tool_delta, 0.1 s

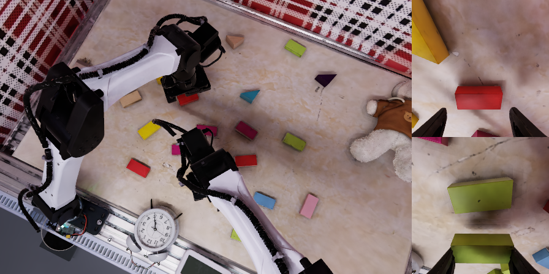R 23 721 41, 3 100 -5, 97 -2 26, 59. L -48 723 301, 0 100 0, 94 0 35, 73. Camera 766, 1 97 23, 100 -1 0

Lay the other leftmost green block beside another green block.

R505503493502507490490 L500500500500500500501
